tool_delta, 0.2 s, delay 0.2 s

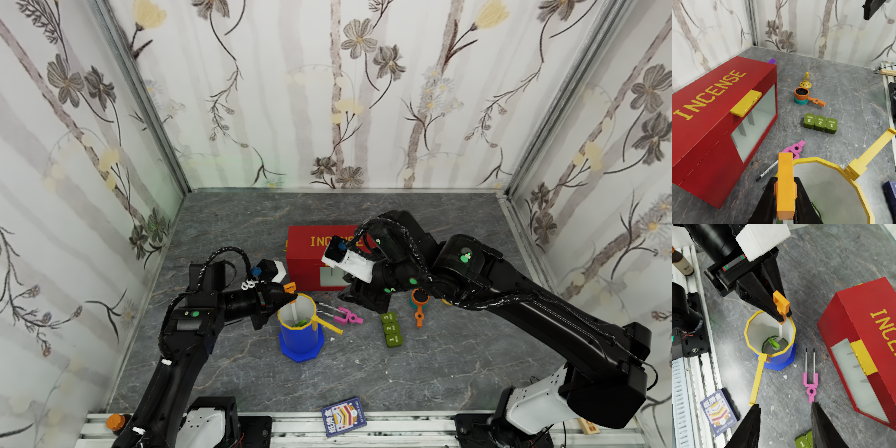R 30 592 325, -64 75 20, 31 0 95, 35. L -92 684 358, 85 36 38, 41 -2 -91, 13. Camera 891, 1 77 63, 100 -1 0

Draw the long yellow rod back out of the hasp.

R500500500500500500501 L509496498501501502487
